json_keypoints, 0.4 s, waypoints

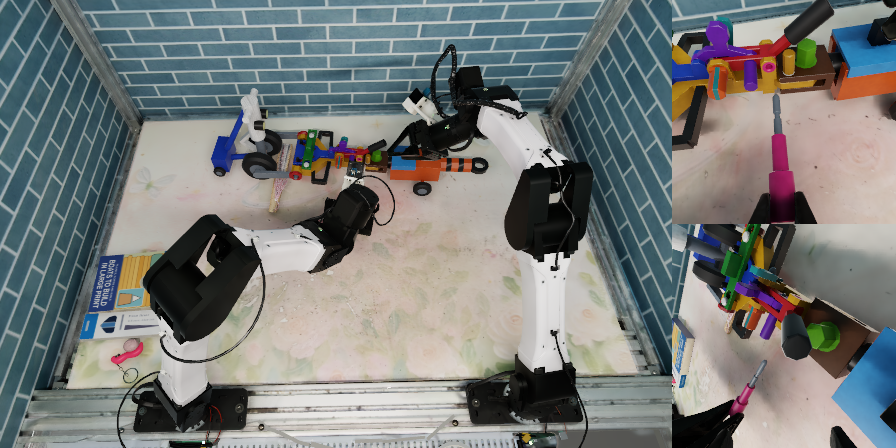R 497 -112 131, 11 76 -64, 38 -63 -68, 55. L 408 -11 81, 83 -20 -53, -24 -97 -1, 15. Camera -100 31 833, 51 0 -86, -2 -100 -1
{"right": {"points": [483.6, -203.4, 207.0, 483.0, -88.5, 156.1, 511.0, -135.3, 105.0]}, "left": {"points": [308.7, 13.0, 144.7, 403.7, -27.4, 81.3, 411.9, 6.1, 81.5]}}

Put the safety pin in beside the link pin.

{"right": {"points": [483.2, -203.3, 207.1, 482.8, -88.3, 156.4, 511.0, -135.1, 105.2]}, "left": {"points": [326.6, 8.0, 138.3, 425.2, -24.1, 77.1, 429.6, -4.4, 77.2]}}
